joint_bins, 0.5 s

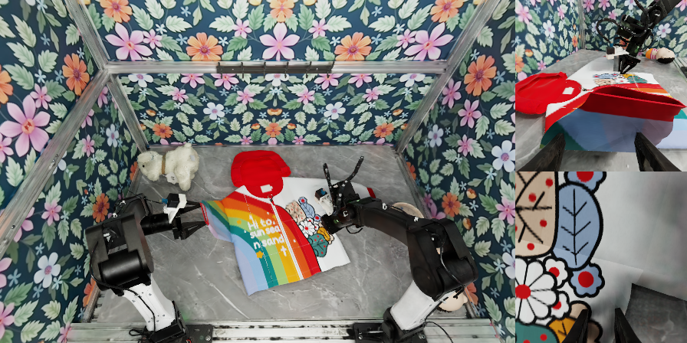R joints 18 100 57 -27 -5 -12, 346 -177 25, 29 18 -94, 51 -86 -1, 25. L joints 21 105 63 -72 82 113, 313 250 160, 31 -94 -15, -95 -32 3, 66. Camera -94 77 902, 61 -1 -79, -1 -100 0

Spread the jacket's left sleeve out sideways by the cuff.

128 128 127 128 128 128 0 128 126 126 134 129 121 66
